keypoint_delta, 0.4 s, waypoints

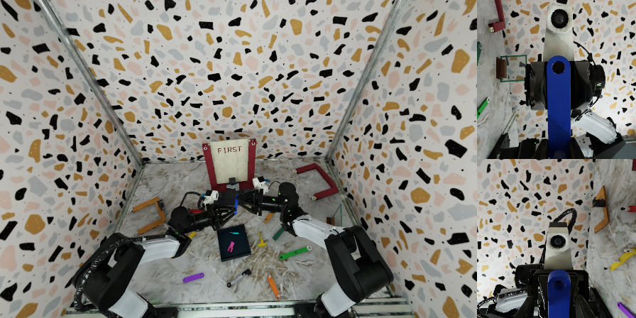R -10 640 381, -98 5 17, 6 100 3, 34. L -36 646 338, 96 -8 26, -8 -100 -1, 16. Camera 865, -2 73 68, 100 2 0

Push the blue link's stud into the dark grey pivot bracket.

R499501500503530502499472500 L500499500501515500498483500
